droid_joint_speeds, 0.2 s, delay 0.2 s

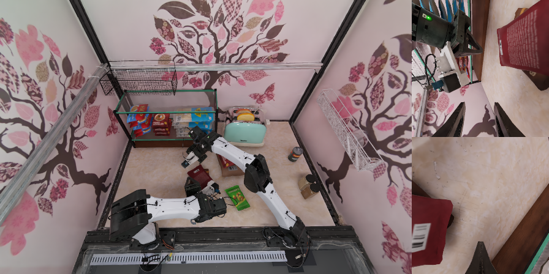R joints 46 144 137 -58 -17 -93, 375 144 89, 8 49 -87, 60 67 43, 0. L joints -73 88 49 -58 -70 -5, 213 137 142, 89 30 -33, -33 -6 -94, 38. Camera -123 61 883, 64 0 -77, -2 -100 -1

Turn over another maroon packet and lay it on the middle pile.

[0.01, 0.00, -0.01, -0.01, 0.02, -0.01, 1.00, -0.14, 0.56, 0.36, -0.18, 0.07, -0.46, 0.58]
